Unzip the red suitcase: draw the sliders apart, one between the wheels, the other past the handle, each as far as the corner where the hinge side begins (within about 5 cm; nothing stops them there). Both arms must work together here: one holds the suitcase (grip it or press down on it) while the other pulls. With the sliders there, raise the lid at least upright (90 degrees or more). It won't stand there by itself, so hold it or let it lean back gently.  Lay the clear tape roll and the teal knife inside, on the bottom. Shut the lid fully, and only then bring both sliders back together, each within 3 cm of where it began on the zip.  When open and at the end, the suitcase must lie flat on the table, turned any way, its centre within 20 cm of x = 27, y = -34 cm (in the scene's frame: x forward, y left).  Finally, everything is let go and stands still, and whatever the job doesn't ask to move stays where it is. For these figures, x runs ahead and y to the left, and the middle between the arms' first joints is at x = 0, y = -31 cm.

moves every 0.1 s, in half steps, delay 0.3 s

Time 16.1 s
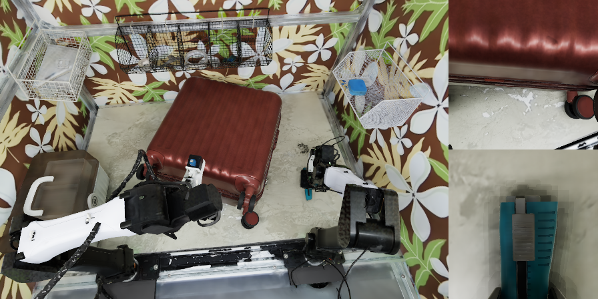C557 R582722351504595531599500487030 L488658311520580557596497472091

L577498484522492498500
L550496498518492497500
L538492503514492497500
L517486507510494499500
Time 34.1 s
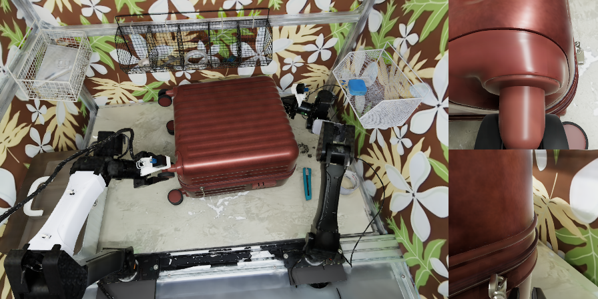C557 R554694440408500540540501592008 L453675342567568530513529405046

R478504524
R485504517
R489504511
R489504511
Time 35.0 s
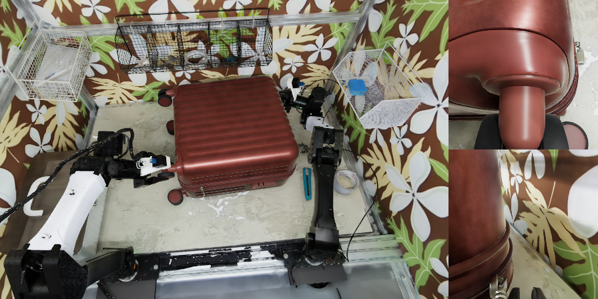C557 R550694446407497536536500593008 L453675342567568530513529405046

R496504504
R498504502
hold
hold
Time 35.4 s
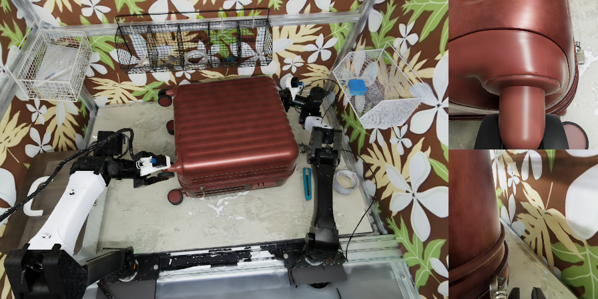C557 R549694447408496538538500593008 L453675342567568530513529405046

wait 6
R500502500
hold
L500500500
R500500500500500500514 L500500500500500500540
R500498498500500500510 L500500500500498500540
R502496496502498500505 L502500496496498498539
R506496494 L507498490489496491507
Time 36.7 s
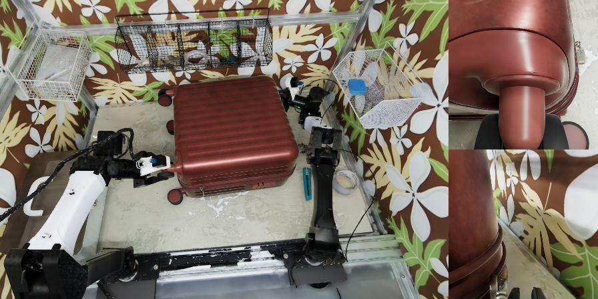C557 R549694447408496539539501592012 L452675342566569531512531406051

R521490494508504499500 L504492480487498489500
R531484494512510499500 L498488472485500489500
R552472496514528503500 L489474461483502489500
R568450499520544504500 L480464454483500487500
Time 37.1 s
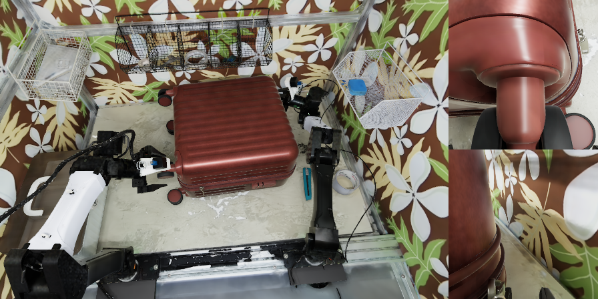C557 R548694448408496539539501592018 L451676342564570531509533406090

R588412505526568506500 L473454456483494487500
R599370512534584505500 L473450456481488484500
R594360505530594498495 L483450461483474487495
R586368499525598494495 L493452465483462487495
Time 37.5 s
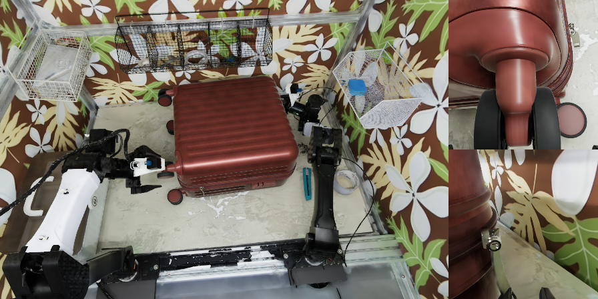C557 R554702447416497555554508584018 L446672340563572530508532406090

R572396476505588482495 L515460463483448485485
R555420460490576471500 L527470464481436484488
R534428426469552459500 L543486463484432479481
R524430402456534452500 L547500468482428475486
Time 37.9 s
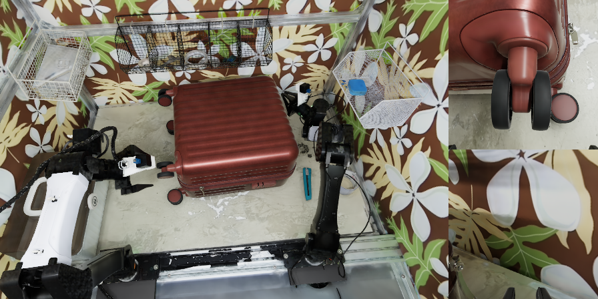C557 R566690446450497586586504550013 L442664336559572537520532407080

R504422372447510456500 L546512482485424467479
R483424354443490459500 L544514497489420459485
R458436342440474469500 L545524512492416451477
R441448337438466477500 L548526524496414446484
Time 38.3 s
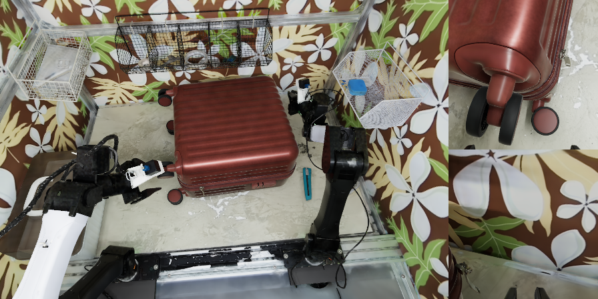C557 R568677434471521593595492531012 L452662327553570548540529413054

R432454346439470483500 L554536524498418444485
R426450350445476486500 L559546521501422442492
R417460353447484484500 L552550508502434450500
R419470355449494482500 L546548502503446458500
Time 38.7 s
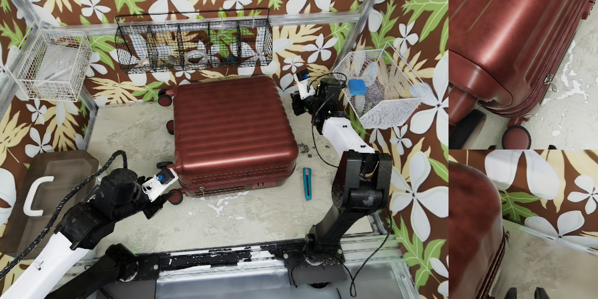C557 R562664414468549581590487543012 L463669323550563559563520425027

R419482357449500482500 L532538499501462468500
R421486357449506482500 L521534494500474478500
R419484359451508482500 L510520497497484482500
R418480363453508484500 L504512496495490486500
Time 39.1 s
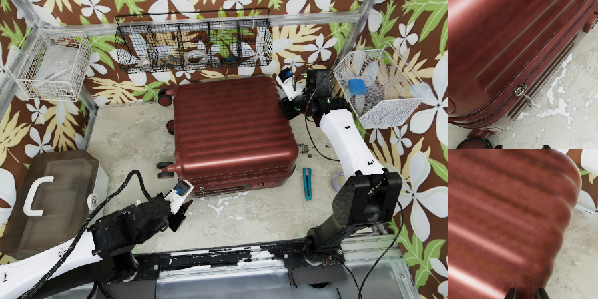C557 R545658395468570563584490554012 L473681319545559567576514436024

R417486381459506487500 L502506500495490488500
R418500399459506489500 L500506500495490488500
R426514424466504493500 L500506502495490488500
R434516445476502498500 L500506502495490488500
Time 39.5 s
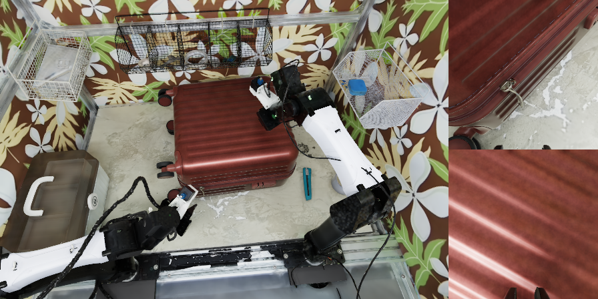C557 R526653375472584547580493559012 L474684318544559568577514438024

R457520465486502503500 L500506500495492488500
R471518482494502506500 L500506500495492488500
R489522489496504506500 L500506500497492490500
R499534488494502504500 L500502500497494492500
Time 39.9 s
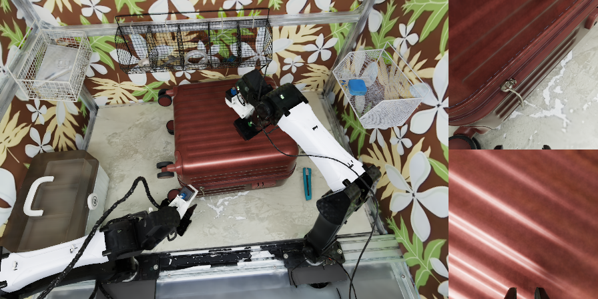C557 R513656365476591534578497562012 L474684318544559568578513438024

R507536483490502499500 L500498502498496494500
R512532477488502497500
R518544469479502490500
R525558460473502486500
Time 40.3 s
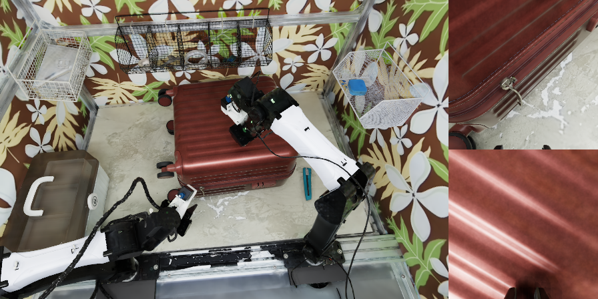C557 R513661363478592531578497562012 L474685318544558568580509441024

R528568456467502481500
R530578452464502479500
R530580452464502479500
R530584452464502479500
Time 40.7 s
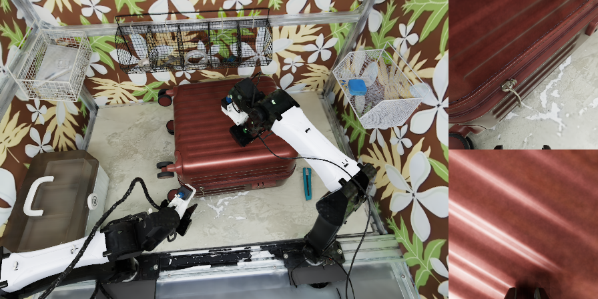C557 R513661363478592532578497562012 L474685318545557568580508441024

R530584452464502479500
R530584452462502477500
R530582452462502477500
R530582452462502477500
R530582452462502477500
R530582452462502477500
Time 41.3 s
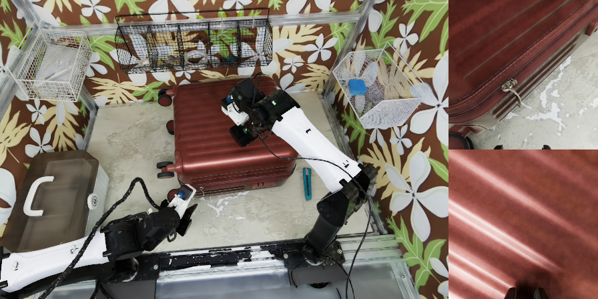C557 R513661363478592532578497562012 L474685318545557568580508441024

R530582452462502477500
R530582452462502477500
R530582452462502477500 L513488507511504491500
R530582452462502477500 L525476516520506479500
R530582452462502477500 L532470525528506472500
R530582452462502477500 L538464533533506464500
R530582452462502477500 L535474537533506468500
R530582452462502477500 L533484539528506472500
R530582452462502477500 L531496535520506481500
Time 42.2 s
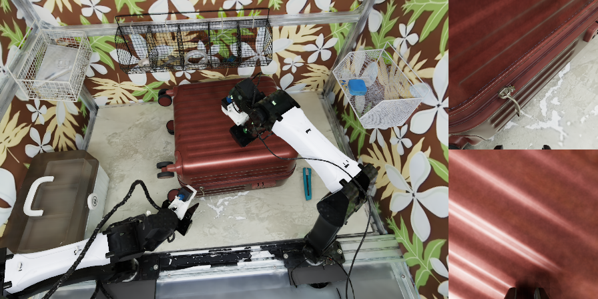C557 R513661363478592532578497562012 L476686321550548572579508440024

R530582452462502477500 L528504530511506489500
R530582452462502477500 L526498524507504490500
R530582452462502477500 L522494522505502490500
R530582452462502477500 L521494518503502492500
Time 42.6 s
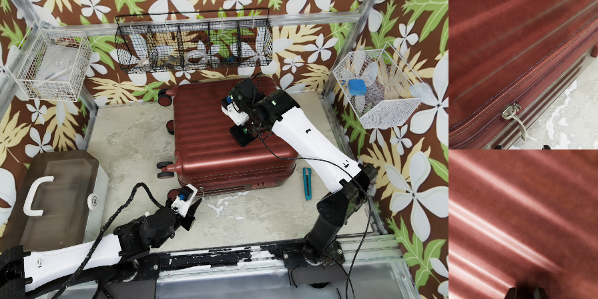C557 R513661363478592532578497562012 L478692326551541575580510440024

R530582452462502477500 L517496515502502494500
R530582452462502477500 L513492511502502494500
R530582452462502477500 L513490509502502494500
R530582452462502477500 L511488507
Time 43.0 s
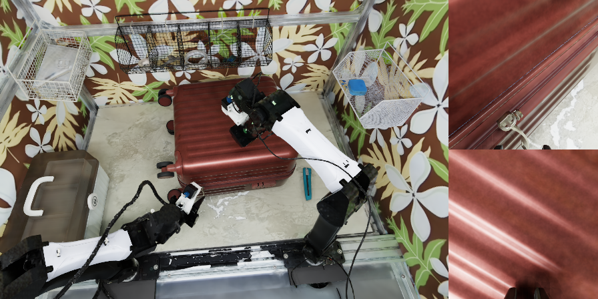C557 R513661363478592532578497562012 L479694329550542576580511441024

R530582452462502477500 L510490505
R530582452462502477500 L510488503
R530582452462502477500 L508488503
R530582452462502477500 L508488503500502496495
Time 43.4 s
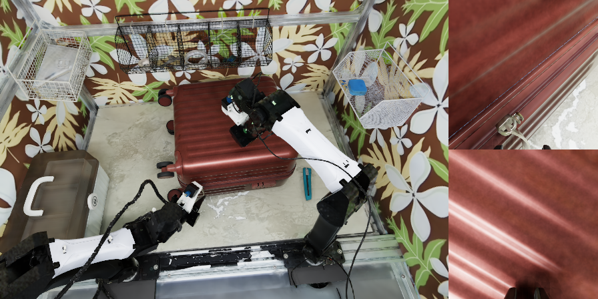C557 R513661363478592532578497562012 L480695330550542576580511441024

R530582452462502477500 L508490503500502496495
R530582452462502477500 L508490503500500496489
R530582452462502477500 L506490502500500496490
R530582452462502477500 L506490502500500498492
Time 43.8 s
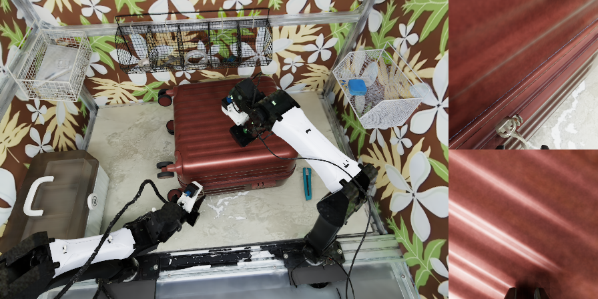C557 R513661363478592532578497562012 L480694330551541575580510440019

R530582452462502477500 L504490504502498498494
R530582452462502477500 L504490504502498498495
R530582452462502477500 L502490504502498498495
R530582452462502477500 L502490504502498500495
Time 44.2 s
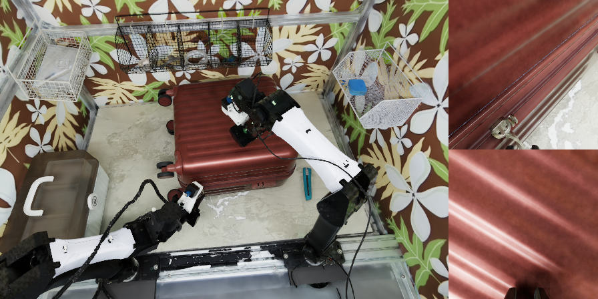C557 R513661363478592532578497562012 L481694329552542574579509439008

R530582452462502477500 L502490504504500500505
R530582452462502477500 L502490504
R530582452462502477500 L502490504
R530582452462502477500 L502490504
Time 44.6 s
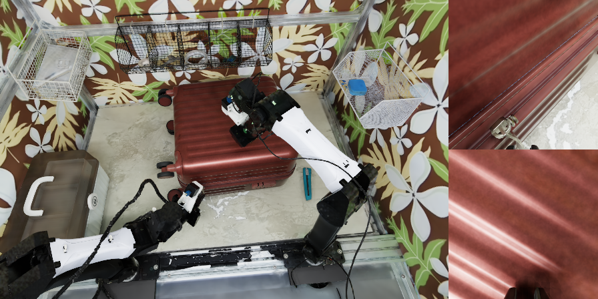C557 R513661363478592532578497562012 L481694329552542574579508440008

R530582452462502477500 L502490504
R530582452462502477500 L502490504
R530582452462502477500 L502490504
R530582452462502477500 L502490504
R530582452462502477500 L502490504
R530582452462502477500 L502496496502508502500
R530582452462502477500 L503502488502516506500
R530582452462502477500 L498508478499528508500
R530582454462502477500 L493514467497538510500
R530582454462502477500 L485514457495548508500
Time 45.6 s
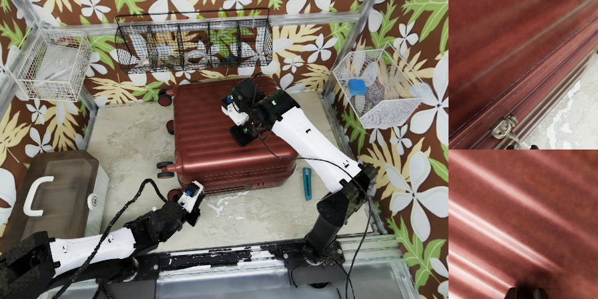C557 R513661363478592532579497562012 L481694329553542574578509439008

R530582452462502477500 L482514446498556506500
R530582452462502477500 L484508445502560500500
R530582454462502477500 L488500445506564496500
R530582454462502477500 L494488451513566489500
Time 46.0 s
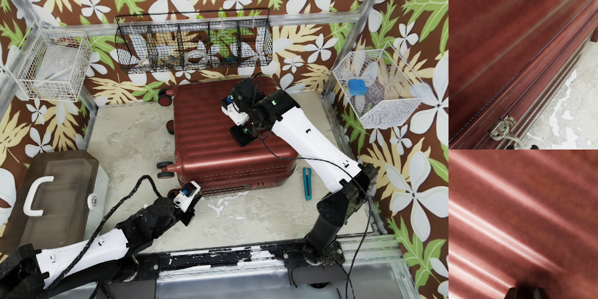C557 R513661363478592532579497562012 L476694329559546566570512430008

R530582454462502477500 L495476456521568486500
R530582454462502477500 L497466464530566480500
R530582454462502477500 L498456470536564475500
R530582454462502477500 L500452480540560471500
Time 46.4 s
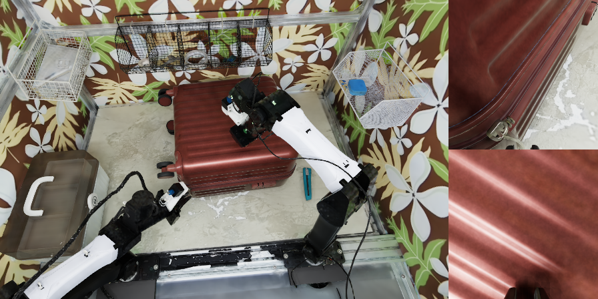C557 R513661363478592532579497562012 L468694329568545558559513420009

R530582454462502477500 L497446486543558469500
R530582454462502477500 L494446496543550467500
R530582454462502477500 L490446501541542465500
R530582454462502477500 L491446507535536465500
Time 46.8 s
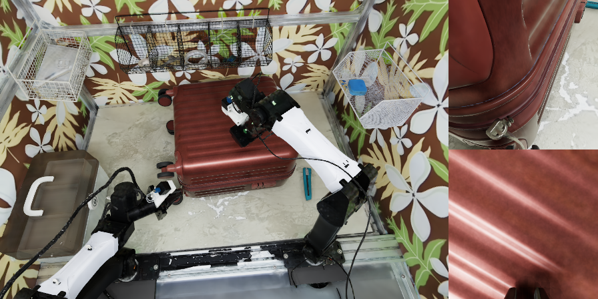C557 R513661363478592532579497562012 L461694332578537550549514414009

R530582454462502477500 L491446509531530466500
R530582454462502477500 L493448511523524468500
R530582454462502477500 L493452515514520469500
R530582454462502477500 L494458520504518470500
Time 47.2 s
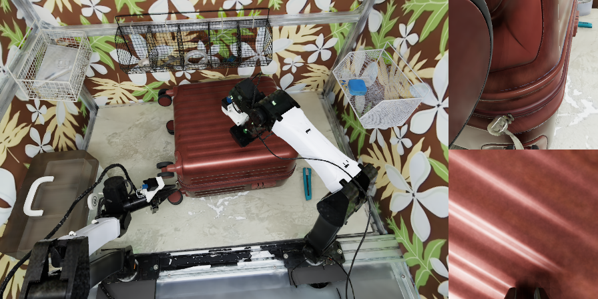C557 R513661363478592532579497562012 L457694337586522545543514411009

R530582454462502477500 L496464522496516472500
R530582454462502477500 L498470524490514475500
R530582454462502477500 L498476524484512477500
R530582454462502477500 L500480526481510480500
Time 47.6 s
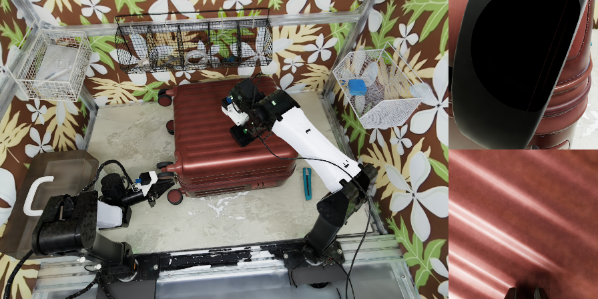C557 R513661363478592532579497562012 L454694343589512544543508410008

R530582454462502477500 L500484526481508482500
R530582454462502477500 L497486534483506485500
R530582454462502477500 L497488544483504487500
R530582454462502477500 L495488562485502487500
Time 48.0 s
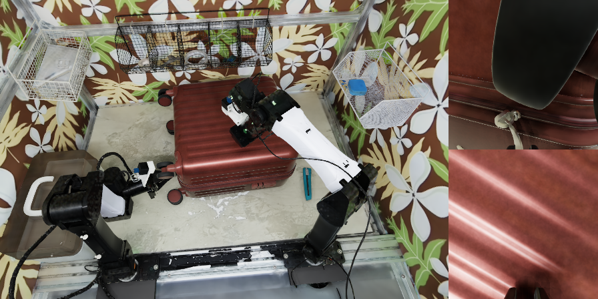C557 R513661363478592532579497562012 L453694351590508542542501409007

R530582454462502477500 L494490576485500487500
R530582454462502477500 L491492594485498489500
R530582454462502477500 L490492604487498489500
R530582454462502477500 L487492613487498489500
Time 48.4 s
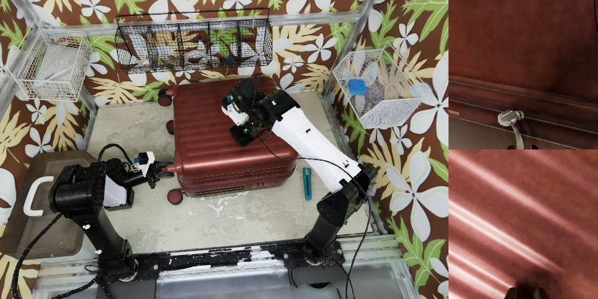C557 R513661363478592532579497562012 L452694362590506542542501409007

R530582454462502477500 L487490617487496489500
R530582454462502477500 L487490619485498487500
R530582454462502477500 L487488617485498485500
R530582454462502477500 L487486617485500483500
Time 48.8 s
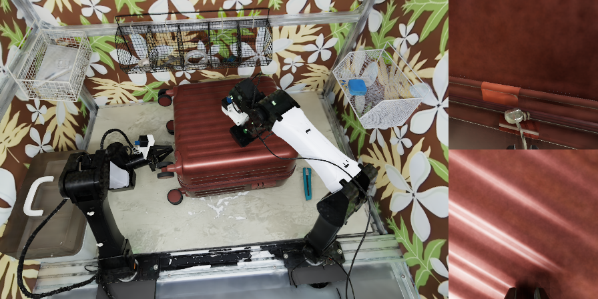C557 R513661363478592532579497562012 L449694381591504542542502409007

R530582454462502477500 L487484615485502481500
R530582454462502477500 L488484607484504479500
R530582454462502477500 L488486601482504477500
R530582454462502477500 L491488588478506476500
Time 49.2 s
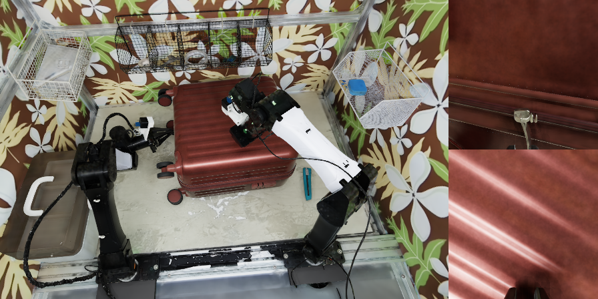C557 R513661363478592532579497562012 L446694402591500541541501409007

R530582454462502477500 L494490582474504476500
R530582454462502477500 L500492574470504476500
R530582454462502477500 L506494573466502475500
R530582454462502477500 L513496561466502477500
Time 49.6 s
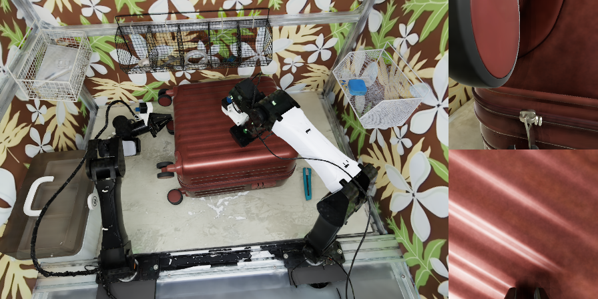C557 R513661363478592532579497562012 L443694418592494538538501408007

R530582454462502477500 L518496556466502479500
R530582454462502477500 L519494542467500481500
R530582454462502477500 L517492533471498484500
R530582454462502477500 L514492523471498484500
